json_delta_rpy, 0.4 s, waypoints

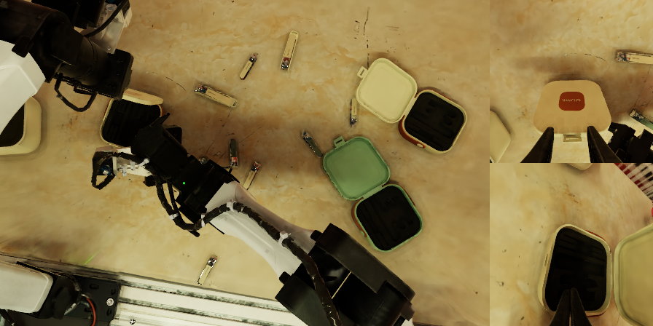R 294 216 38, 39 67 -63, 84 3 55, 0. L 365 248 151, 19 -2 -98, -15 -99 0, 32. Camera 150 0 767, 18 3 -98, 16 -99 0

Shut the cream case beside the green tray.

{"right": {"position": {"x": 0.8, "y": 0.5, "z": 44.9}, "rotation": {"roll": 3.4, "pitch": -2.1, "yaw": -0.1}}, "left": {"position": {"x": 17.6, "y": -2.3, "z": -17.6}, "rotation": {"roll": 0.2, "pitch": -0.2, "yaw": 0.5}}}
